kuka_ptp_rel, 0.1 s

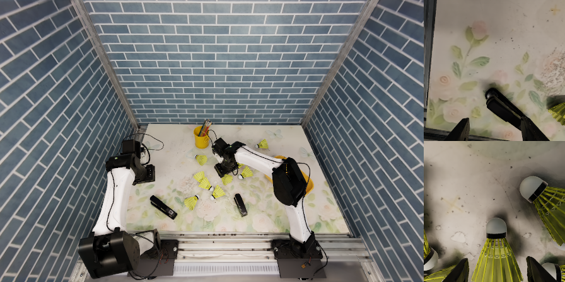R joints 41 123 99 -56 2 9, 348 -8 67, 16 10 -98, 54 -84 1, 56. L joints 10 70 67 -69 0 0, 247 348 189, 30 5 -95, 17 -99 0, 52. Camera -122 62 883, 64 0 -77, 0 -100 0

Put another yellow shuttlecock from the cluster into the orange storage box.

R: PTP_REL {A1 -0.01, A2 0.91, A3 -1.09, A4 1.92, A5 0.00, A6 -0.01}
R: GRIP(57.4)
L: GRIP(52.6)
